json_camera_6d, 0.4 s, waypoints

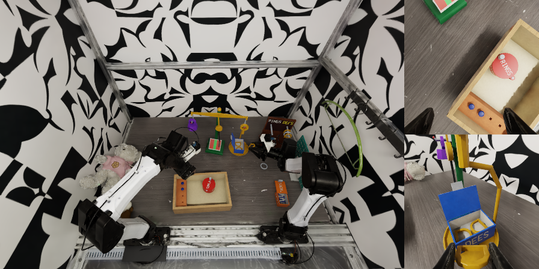R 277 64 944, -82 -30 48, 55 -64 54, 36. L -69 146 781, 34 34 88, 64 60 -48, 78. Camera 903, 0 -62 -78
{"right": {"position": [0.277, 0.064, 0.944], "rotation": [-0.141, -0.707, -0.693, 0.548, -0.638, 0.541], "gripper": 0.036}, "left": {"position": [-0.069, 0.146, 0.781], "rotation": [0.685, -0.728, 0.017, 0.645, 0.596, -0.479], "gripper": 0.078}}

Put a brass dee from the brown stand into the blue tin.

{"right": {"position": [0.258, 0.056, 0.942], "rotation": [-0.136, -0.684, -0.717, 0.518, -0.666, 0.537], "gripper": 0.025}, "left": {"position": [-0.069, 0.146, 0.781], "rotation": [0.686, -0.728, 0.018, 0.644, 0.595, -0.480], "gripper": 0.078}}
